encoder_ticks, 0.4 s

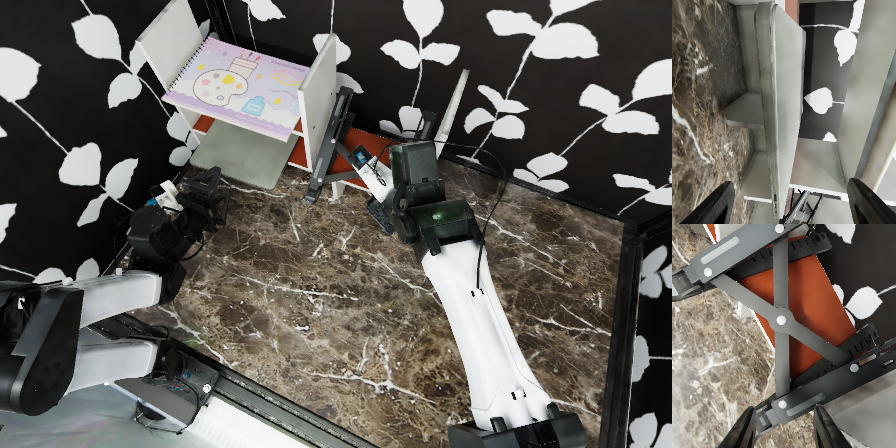R joints 38 124 123 -50 0 -33, 459 32 211, 52 35 -78, 83 -42 36, 39. L joints 18 83 15 57 15 -87, 365 372 147, 98 4 -17, 17 1 98, 78. Camera 134 -8 783, 36 16 -92, 41 -91 0
2482,3464,3445,1481,2053,1668,39,2251,2991,2221,2699,2221,1059,78

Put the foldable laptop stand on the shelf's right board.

2482,3456,3442,1471,2052,1669,39,2251,2991,2221,2699,2221,1059,78
